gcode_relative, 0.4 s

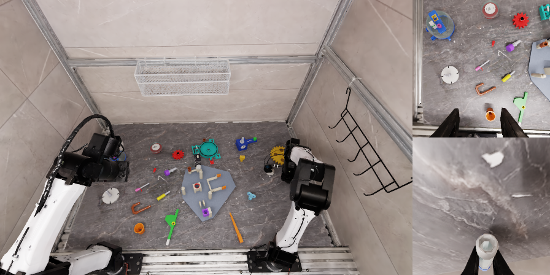R 335 -457 22, -4 -24 -97, 93 -36 5, 17. L 248 258 281, 44 5 -89, 0 -100 -5, 45. Camera -104 -50 896, 64 0 -77, -2 -100 -1

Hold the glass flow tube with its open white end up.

T1 G91 G1 X34.8 Y16.7 Z28.5 A13.7 B-18.8 C-18.1 S2.5
T2 G91 G1 X0.0 Y0.0 Z0.0 A0.0 B0.0 C0.0 S44.8
